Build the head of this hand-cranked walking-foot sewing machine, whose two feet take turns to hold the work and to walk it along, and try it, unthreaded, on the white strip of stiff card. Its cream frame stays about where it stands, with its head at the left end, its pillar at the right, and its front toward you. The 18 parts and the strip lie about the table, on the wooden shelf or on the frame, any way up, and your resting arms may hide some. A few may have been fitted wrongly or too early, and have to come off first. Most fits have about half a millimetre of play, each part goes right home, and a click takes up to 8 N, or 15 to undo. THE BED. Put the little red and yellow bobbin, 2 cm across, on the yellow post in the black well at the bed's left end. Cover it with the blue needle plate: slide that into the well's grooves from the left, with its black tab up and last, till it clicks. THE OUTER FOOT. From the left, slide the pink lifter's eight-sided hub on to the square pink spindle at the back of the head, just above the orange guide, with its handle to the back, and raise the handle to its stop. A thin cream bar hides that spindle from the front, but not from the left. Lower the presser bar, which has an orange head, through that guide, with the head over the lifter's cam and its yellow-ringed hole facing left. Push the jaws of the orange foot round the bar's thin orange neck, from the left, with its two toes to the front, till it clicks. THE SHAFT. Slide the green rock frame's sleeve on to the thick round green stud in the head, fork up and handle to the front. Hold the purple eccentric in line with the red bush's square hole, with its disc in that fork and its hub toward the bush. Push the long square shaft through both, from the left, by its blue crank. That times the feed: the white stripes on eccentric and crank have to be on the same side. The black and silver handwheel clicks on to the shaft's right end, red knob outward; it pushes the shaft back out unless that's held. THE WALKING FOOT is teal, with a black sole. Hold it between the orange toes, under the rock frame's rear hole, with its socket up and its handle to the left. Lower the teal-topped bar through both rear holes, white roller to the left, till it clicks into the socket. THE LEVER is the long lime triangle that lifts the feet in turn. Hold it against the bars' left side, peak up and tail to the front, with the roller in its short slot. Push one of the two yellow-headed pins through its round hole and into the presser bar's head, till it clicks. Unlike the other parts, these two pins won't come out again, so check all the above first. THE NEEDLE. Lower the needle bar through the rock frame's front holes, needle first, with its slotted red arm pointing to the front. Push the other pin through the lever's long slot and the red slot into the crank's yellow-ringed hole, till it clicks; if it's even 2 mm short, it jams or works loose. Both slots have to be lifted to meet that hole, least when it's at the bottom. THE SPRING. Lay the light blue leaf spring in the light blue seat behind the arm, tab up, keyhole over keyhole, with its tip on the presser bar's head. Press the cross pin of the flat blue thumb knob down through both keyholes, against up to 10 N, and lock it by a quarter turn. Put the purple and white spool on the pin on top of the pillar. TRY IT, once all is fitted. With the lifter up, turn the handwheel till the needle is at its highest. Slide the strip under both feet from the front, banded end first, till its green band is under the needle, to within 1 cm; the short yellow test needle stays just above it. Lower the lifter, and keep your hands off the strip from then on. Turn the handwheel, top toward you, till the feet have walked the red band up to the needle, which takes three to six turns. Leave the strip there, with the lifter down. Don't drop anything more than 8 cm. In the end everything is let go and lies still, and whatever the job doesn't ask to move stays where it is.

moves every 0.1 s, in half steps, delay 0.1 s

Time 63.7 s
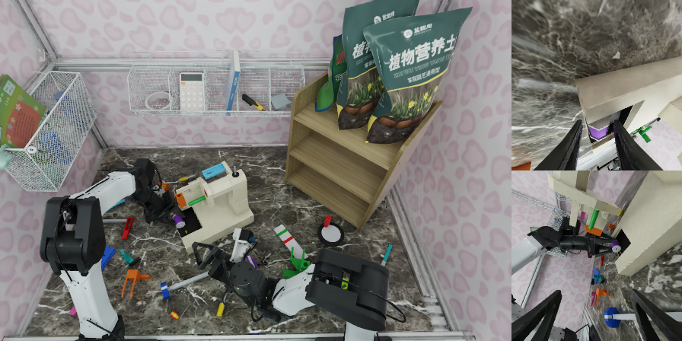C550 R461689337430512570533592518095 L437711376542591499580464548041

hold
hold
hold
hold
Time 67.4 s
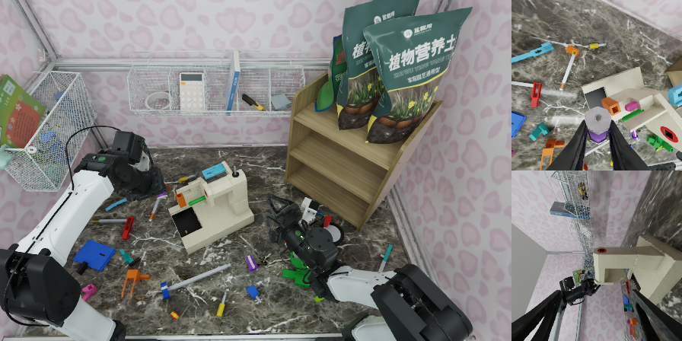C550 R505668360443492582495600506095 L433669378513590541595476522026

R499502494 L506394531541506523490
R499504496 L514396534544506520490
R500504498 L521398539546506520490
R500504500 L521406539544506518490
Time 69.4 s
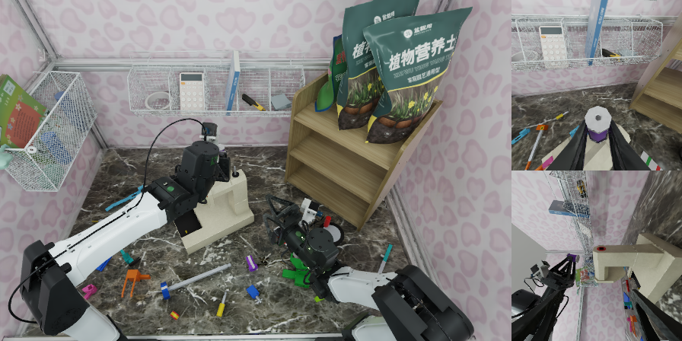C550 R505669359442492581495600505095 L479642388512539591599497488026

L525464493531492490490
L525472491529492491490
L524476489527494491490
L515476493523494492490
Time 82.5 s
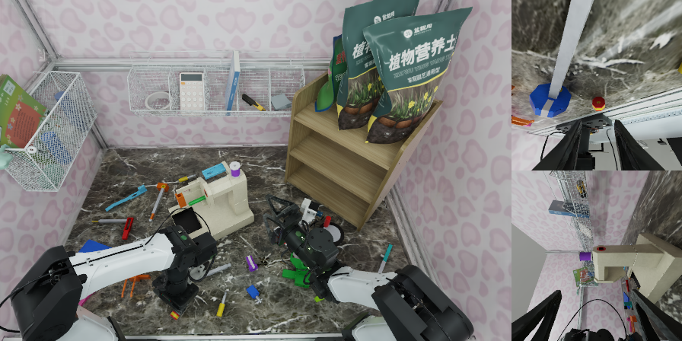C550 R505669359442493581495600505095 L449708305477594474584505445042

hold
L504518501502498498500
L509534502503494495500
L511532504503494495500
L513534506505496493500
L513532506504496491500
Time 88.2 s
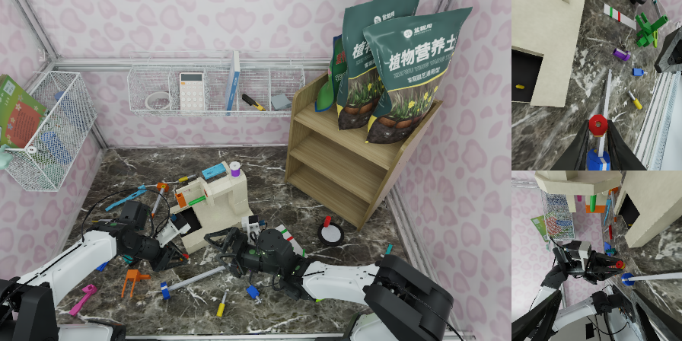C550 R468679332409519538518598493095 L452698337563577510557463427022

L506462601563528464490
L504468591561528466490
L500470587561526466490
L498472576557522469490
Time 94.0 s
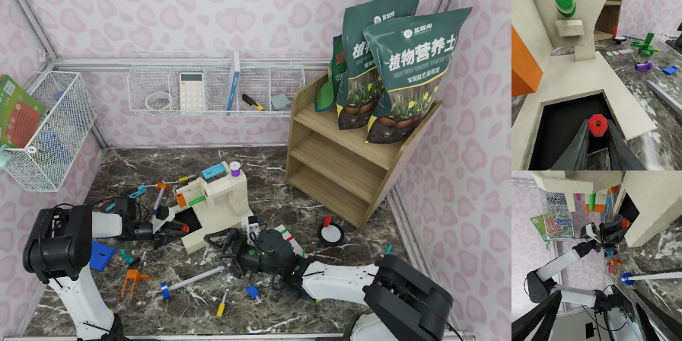C550 R468679331409519538518598493095 L446708362590536524527497404022

L500512502
L498512502
L500508500
L500506500
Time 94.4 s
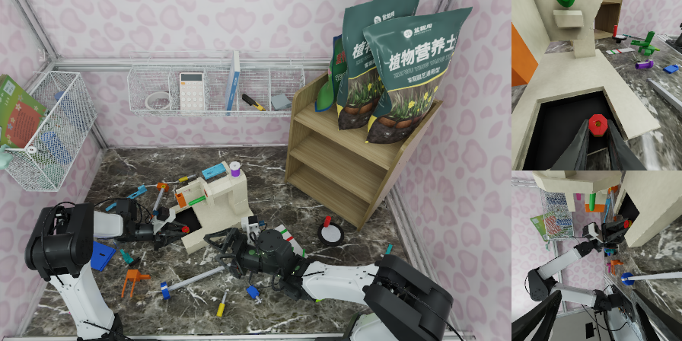C550 R468679331409519538518598493095 L446710363590536524527496404022

hold
hold
hold
hold
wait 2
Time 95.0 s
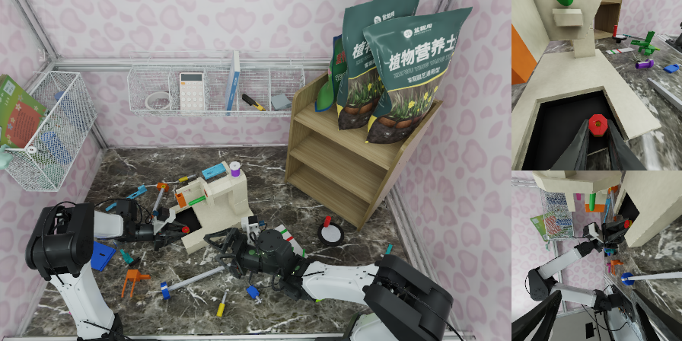C550 R468679331409519538518598493095 L446710363590536524527497404022

hold
hold
hold
L500500500
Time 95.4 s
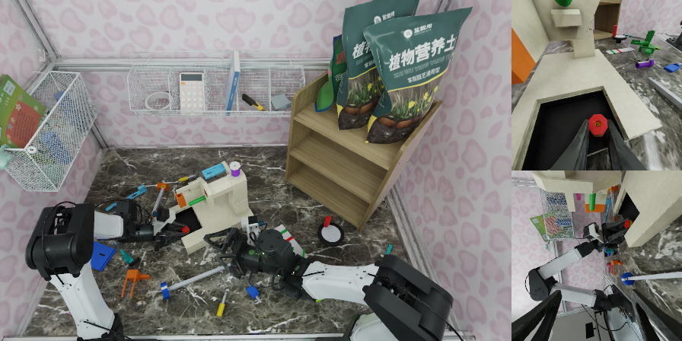C550 R468679331409519538518598493095 L446710362590535525527498404022

L500498502
L500498502498500500514
L500498502500500500508
L500498502500500500506
hold
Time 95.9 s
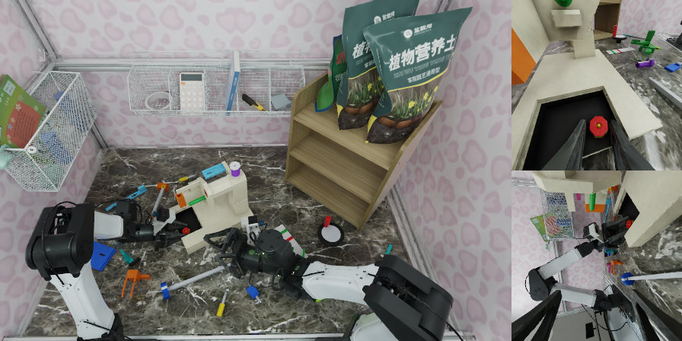C550 R468679331409519538518598493095 L446710363590535525527499404030

hold
hold
hold
hold
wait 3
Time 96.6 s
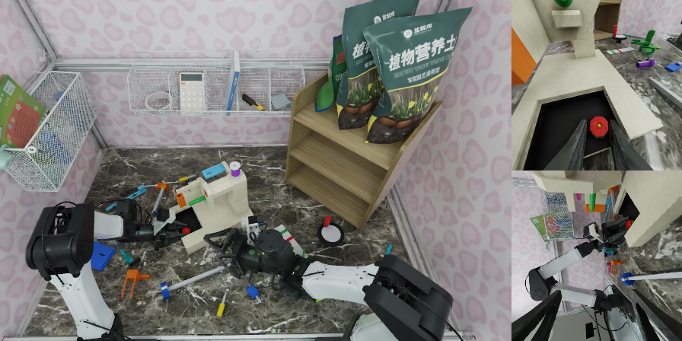C550 R468679331409519538518598493095 L446710363590535525527498404029

hold
hold
hold
L487496484494502499500
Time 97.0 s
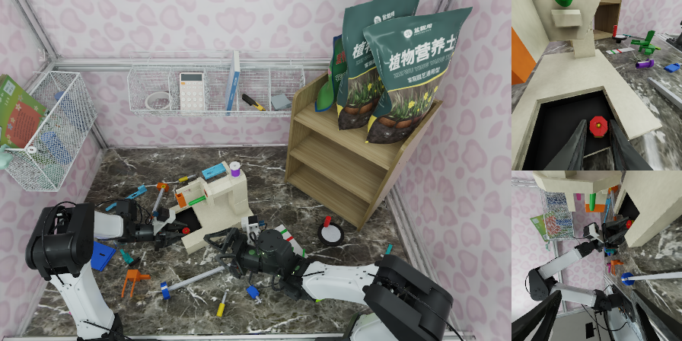C550 R468679331409519538518598493095 L446710363590535525527498404029

L473494466487504498500
L448484461484502503500
L431478458485500505500
L427472458483492515500
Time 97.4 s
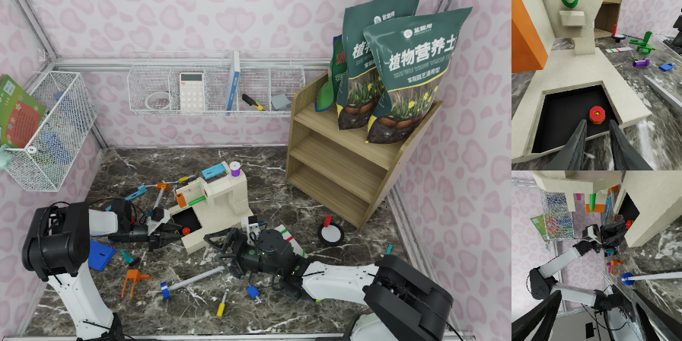C550 R468679331409519538518598493095 L441709361590537524528494404029

L430470454478488526500
L440464448476486535500
L442458448475484539500
L445462443471482540500
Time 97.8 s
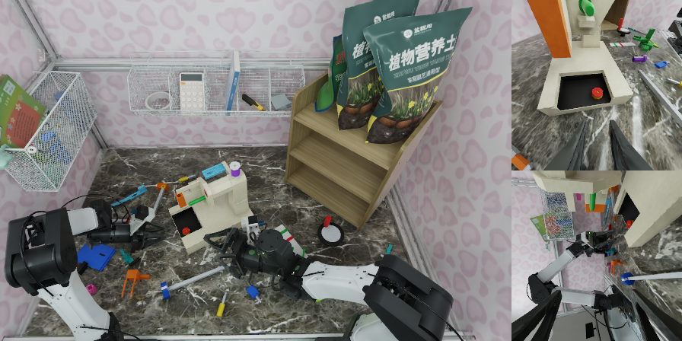C550 R468679331409519538518598493095 L430703358583548528536491407029

L448466440465478541500
L450472438465476541500
L450476440465474541500
L445484443467472541500
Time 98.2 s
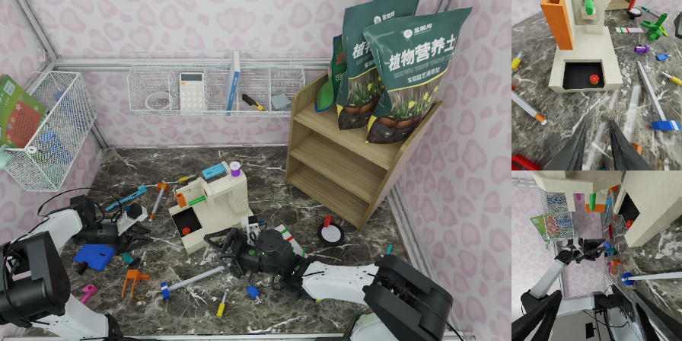C550 R468679331409519538518598493095 L424697352571564529545490411029

L439492444469472540500
L431500448469470540500
L428506450471470540500
L422512453471468540500
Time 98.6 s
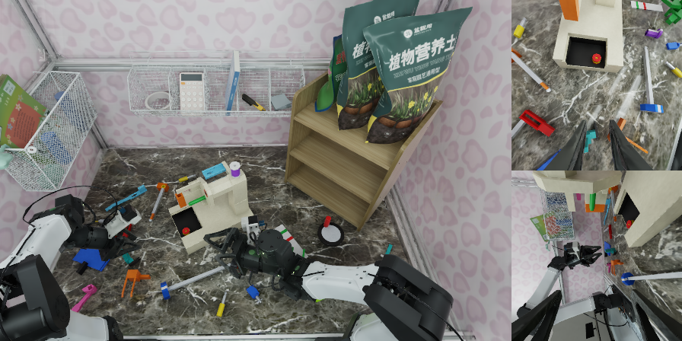C550 R468679331409519538518598493095 L417694346554579528558489419029

L416518454473468540500
L411522457473466540500
L407526460472466538500
L404528463472464538500
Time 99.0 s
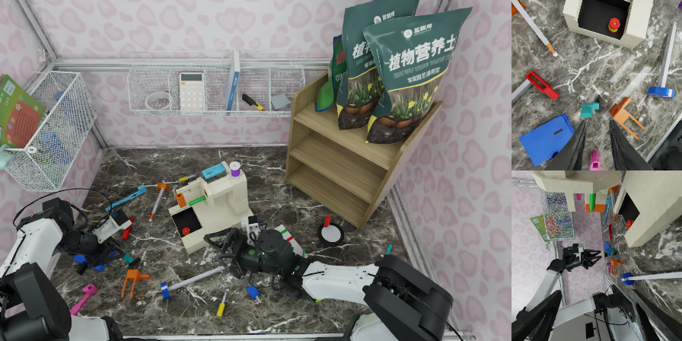C550 R468679331409519538518598493095 L406697341536590524571491430029

L400528466472464536500
L424522475478474526500
L421520482480474526500
L416518485481474528500
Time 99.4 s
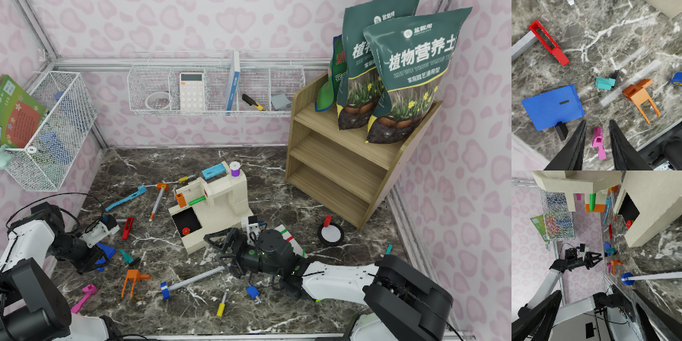C550 R468679331409519538518598493095 L393702336519597516583493444029

L427514489486476525500
L427512491486478525500
L431510492486478523500
L430508495486478521500
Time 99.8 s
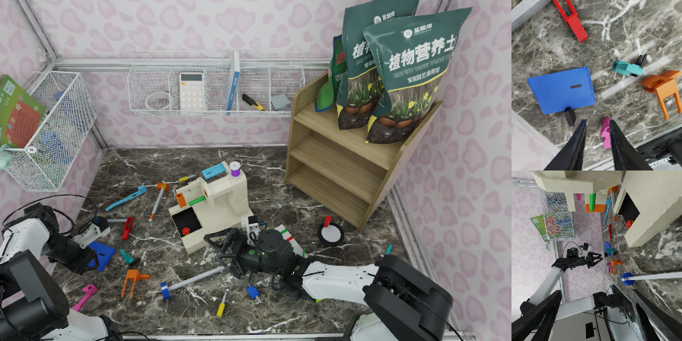C550 R468679331409519538518598493095 L384704335509599509588496453029

L446506496491484518500
L454504494493486516500
L458502495493488516500
L457502496492488514500
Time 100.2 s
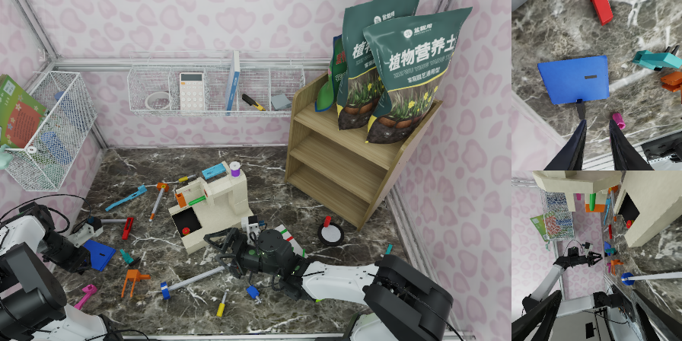C550 R468679331409519538518598493095 L378706335503600505591499460029

L459502497492488514500
L461502497494488513500
L463500499496488511500
L463500499496488511500
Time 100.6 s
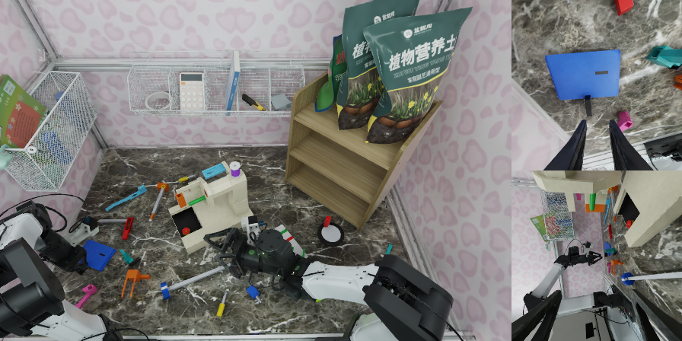C550 R468679331409519538518598493095 L375707335500600502593501463029

L465500498496490511500
L473500497496492509500
L479500496498494509500
L483500495498494509500
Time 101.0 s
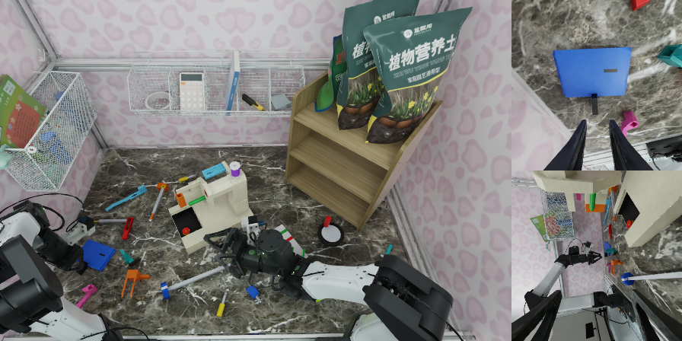C550 R468679331409519538518598493095 L372707336499600501594502466029

L483500495497496507500
L485500495497496507500
L485498497497496507500
L487498498499496506500
L490498500
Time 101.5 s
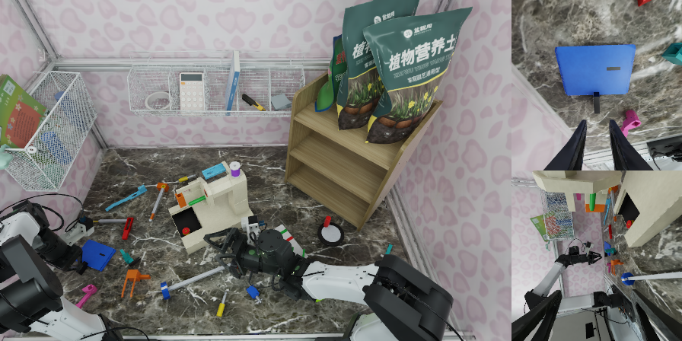C550 R468679331409519538518598493095 L371707335497600500594503467029

L494500499
hold
hold
hold
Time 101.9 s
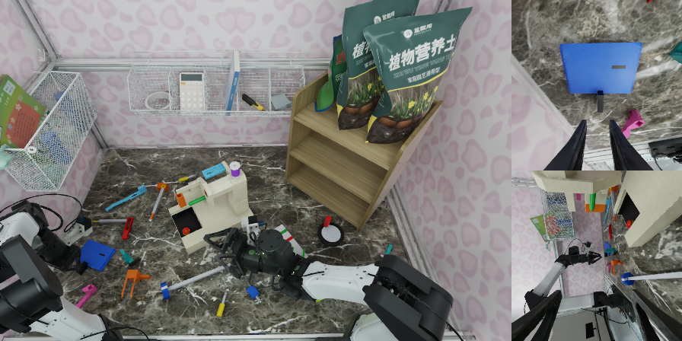C550 R468679331409519538518598493095 L369707335495600500595505468029

hold
L501514506
L500530512504500501500
L502530510
L507538505
L511538502
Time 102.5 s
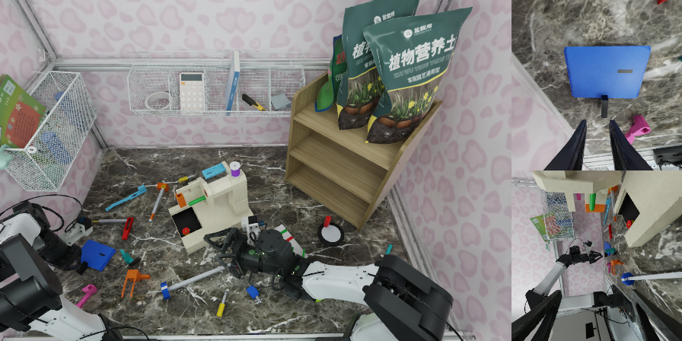C550 R468679331409519538518598493095 L368709337494600502595507469029

L514540499
L512532500
L512526498497502496500
L512526498
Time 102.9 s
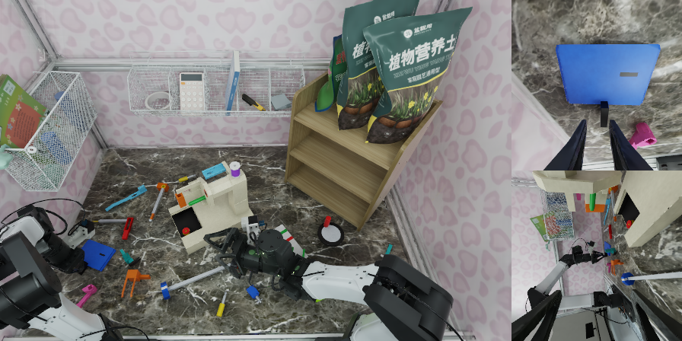C550 R468679331409519538518598493095 L369713337494600502595507469029

L515528493495502495500
L515534491495502495500
L517536491495502495500
L519528490495502493500
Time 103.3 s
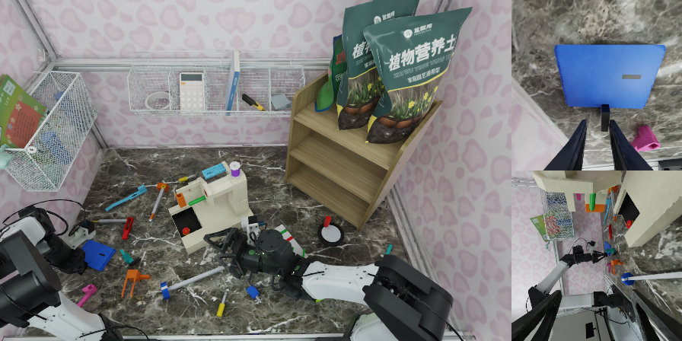C550 R468679331409519538518598493095 L369715336494600501595506469029

L517516491497502494500
L515512493497502494500
L515512493497504494500
L517512493497504494471
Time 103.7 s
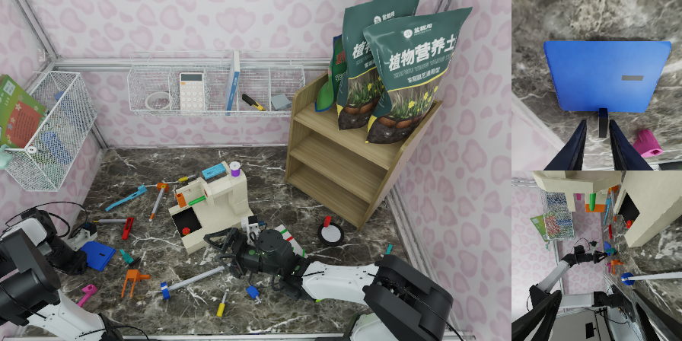C550 R468679331409519538518598493095 L369717336495600501595505469029

L517512493497504494471
L517512495497504494490
L515510493495502497491
L513510492495502497491
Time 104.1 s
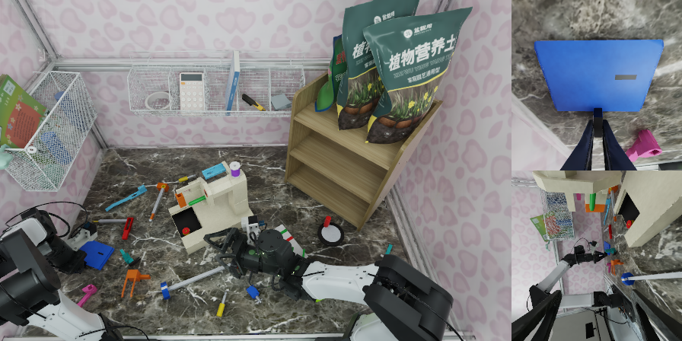C550 R468679331409519538518598493095 L369716336495600501595505469010

L513512492495502497491
L513512492
L513512492
L513512492495502497491
L513512492495502497491
L513512492495502497491
L513512492495502495491
L513512492495502495491
L513510492495502497491
L513510494
L517500493495490497491
L521490492495480495491
L524490498497466496491
L527490505502456498491
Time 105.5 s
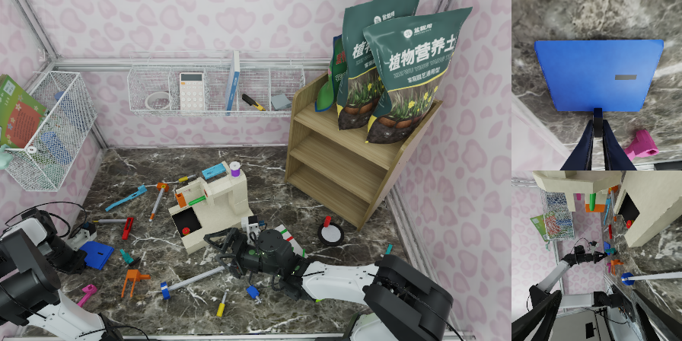C550 R468679331409519538518598493095 L370716336495600499597504475010

L526490509502450500491
L526490509504446499491
L528490507504446499491
L527492505504444499491
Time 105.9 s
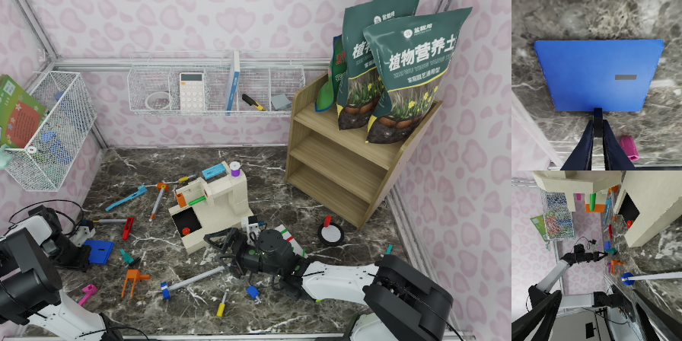C550 R468679331409519538518598493095 L372716338496600498600504498010

L526492509504448501491
L525492512507450503491
L518496511507464503491
L513502506506476501491
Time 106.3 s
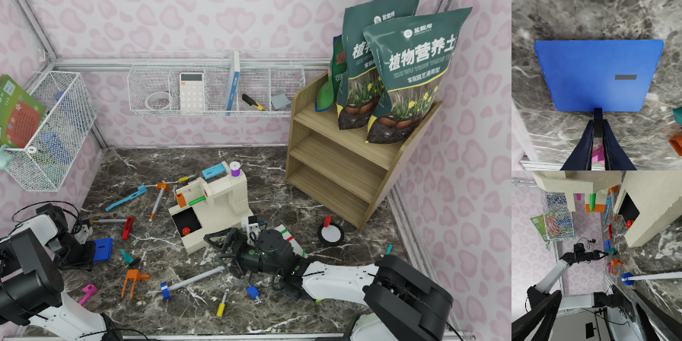C550 R468679331409519538518598493095 L375717339496600497598504522010

L507508507504486501491
L507512507504492501491
L507510505
L509510502502500502491
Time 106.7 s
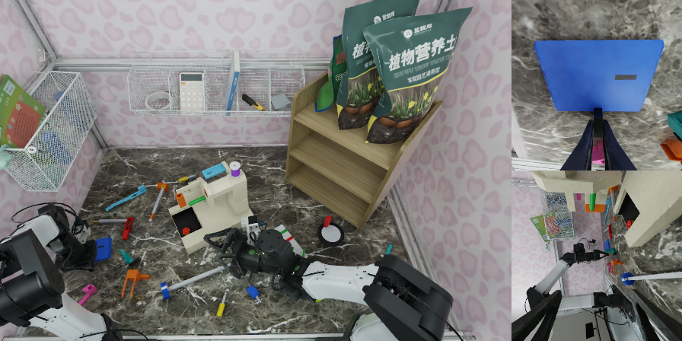C550 R468679331409519538518598493095 L375717339496600497595504529010

L509510502
L509510502
L509510502502502500515
L509510502502502500515
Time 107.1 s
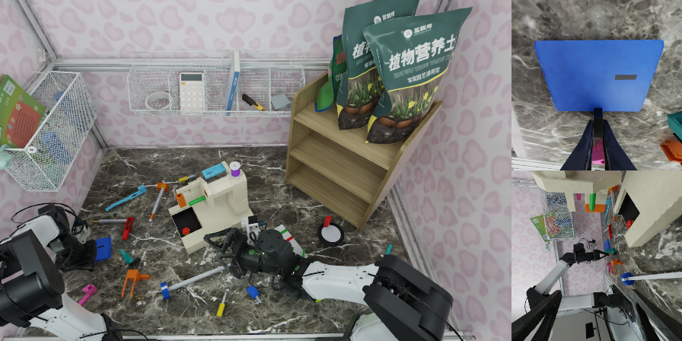C550 R468679331409519538518598493095 L375717339496600497595505530011

L509510502502502500512
L507504503
hold
hold
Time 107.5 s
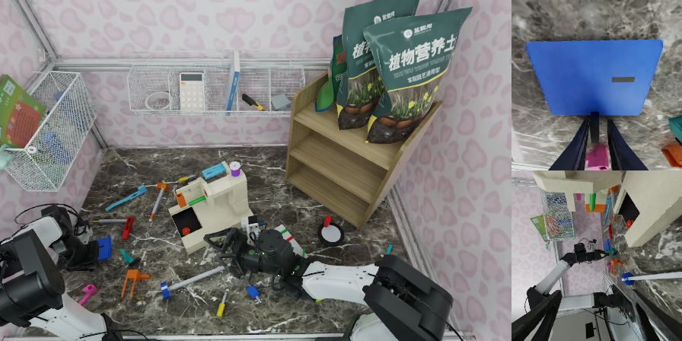C550 R468679331409519538518598493095 L376718339495600499595505530023

L504500497
L504500497
L503500495
hold
L495496507513500504500
L489492518528500507500
L486486525541502511500
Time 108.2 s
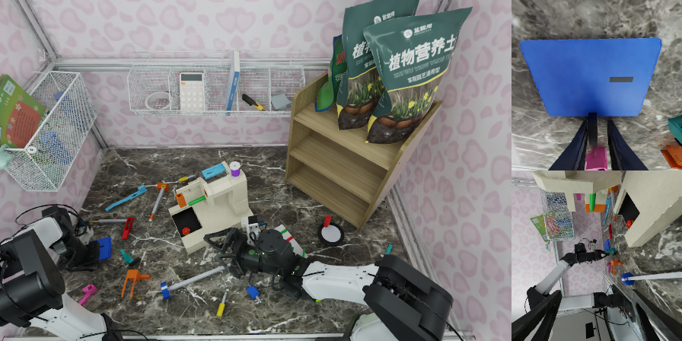C550 R468679331409519538518598493095 L377718339496600500595504530023

L485482529547502514500
L481480530550502515500
L479476530550504517500
L477474531550504517500
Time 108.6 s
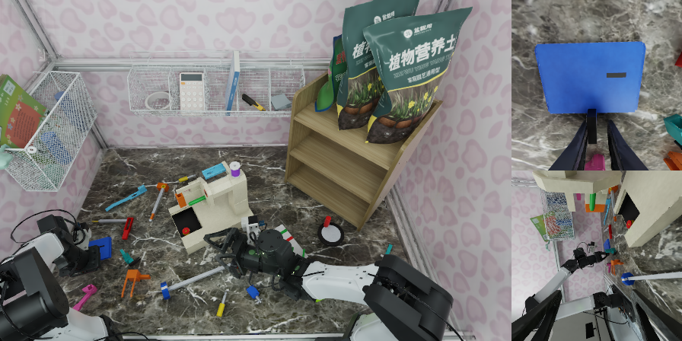C550 R468679331409519538518598493095 L377718339492598518595502531023

L477472531552506519500
L477472531552506519500
L475472531553506521500
L476472533553506521500
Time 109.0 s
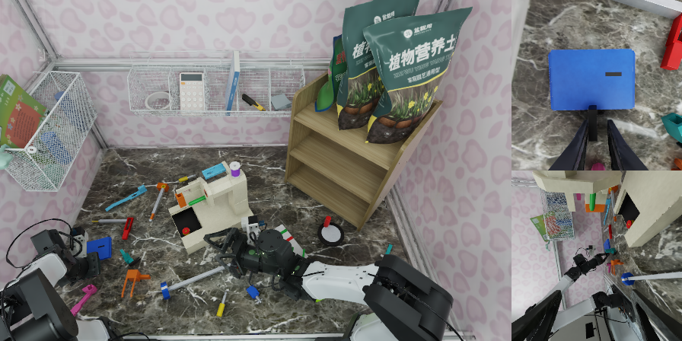C550 R468679331409519538518598493095 L377717339487592538595500532023

L475470531553506523500
L480476524542504519500
L483480517529504515500
L484484513521502512500
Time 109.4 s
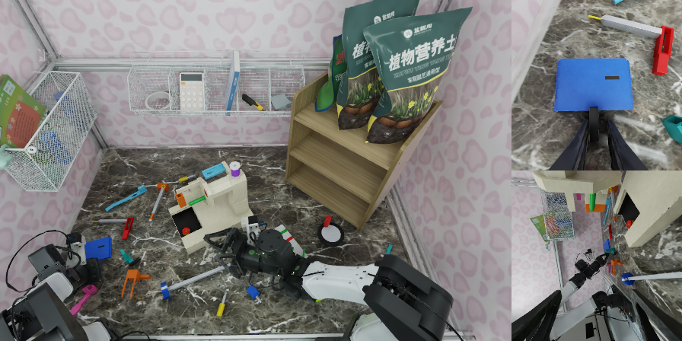C550 R468679331409519538518598493095 L377716340483582555595499532023

L487488506516502511500
L488492500514500510500
L489496498512500508500
L489496498510500508500
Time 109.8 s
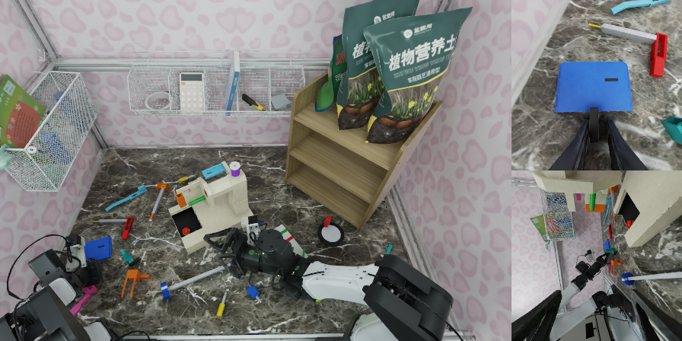C550 R468679331409519538518598493095 L377716340481578560595498532023

L489496498505500507500
L490496500503500508500
L489496498501500506500
L489496498501500506500
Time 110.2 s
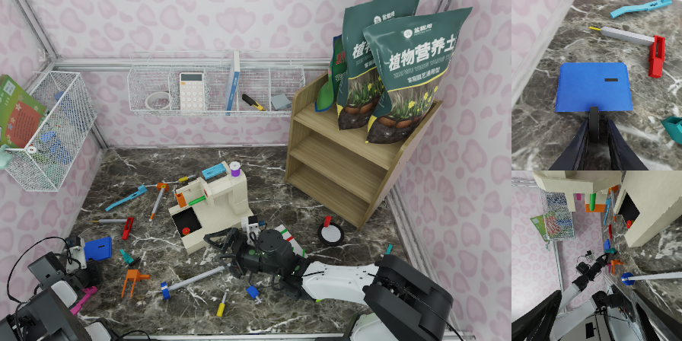C550 R468679331409519538518598493095 L377716340481576562595498532023

L489496498501500506500
L492496499
L492496501
L494496501
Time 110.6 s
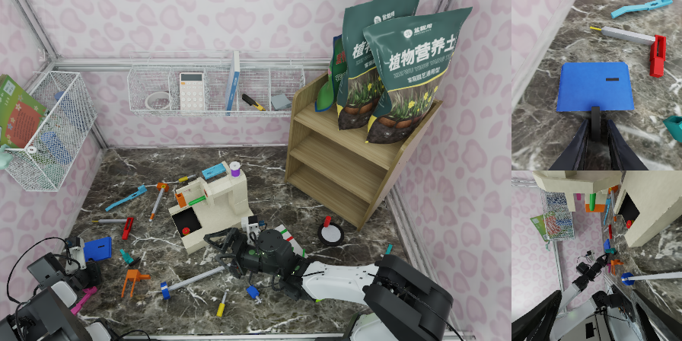C550 R468679331409519538518598493095 L376716339480576562595499532023

L494496501
L494496501
L494496501
L496496503
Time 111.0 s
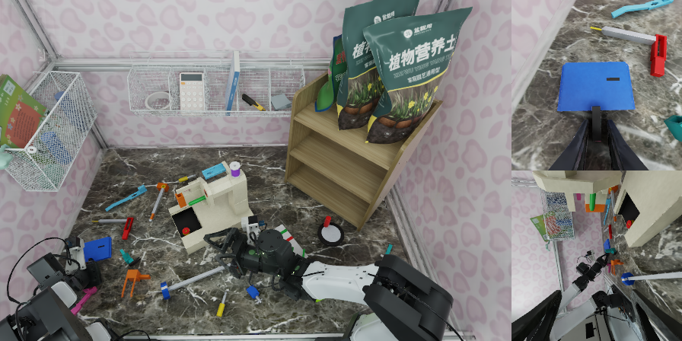C550 R468679331409519538518598493095 L376716339480576562595500532023

L498496502
L498496502
L499498504
L500498502
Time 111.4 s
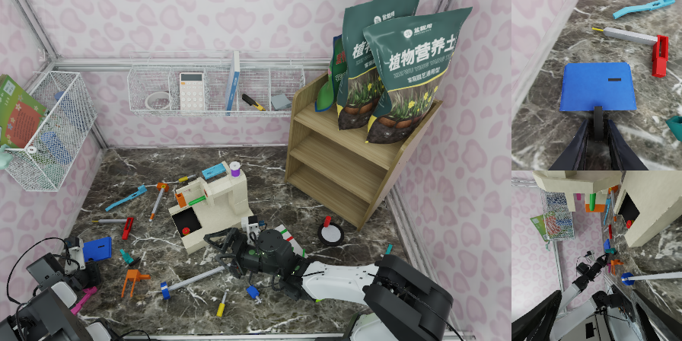C550 R468679331409519538518598493095 L376716339479576562595500532023

hold
hold
hold
L500500502500500500476
L500500502500500500476
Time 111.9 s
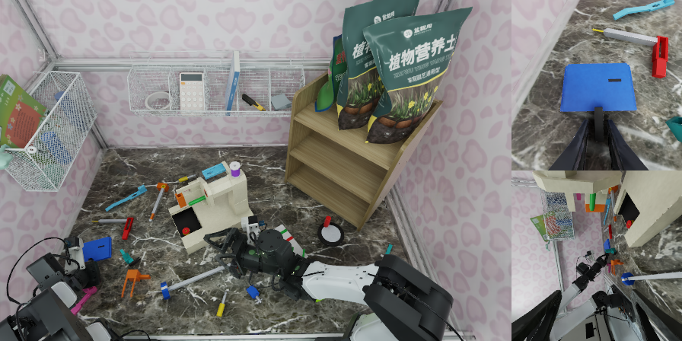C550 R468679331409519538518598493095 L375716339478575562595501532016

L500500502500500500492
L500500502502500500491
L500500500500500500491
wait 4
L509496492497502494491
L517490485492502489491
L521464494492510491491
L522440508493516495491
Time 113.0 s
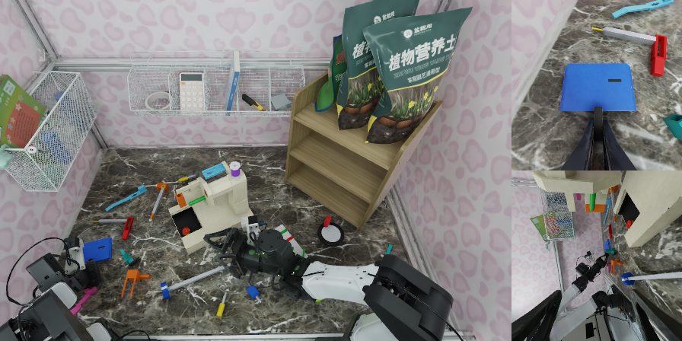C550 R468679331409519538518598493095 L376715338479577561595500532010

L520434533498530502491
L525442548501540504491
L536464550498548502491
L542476551498552502491
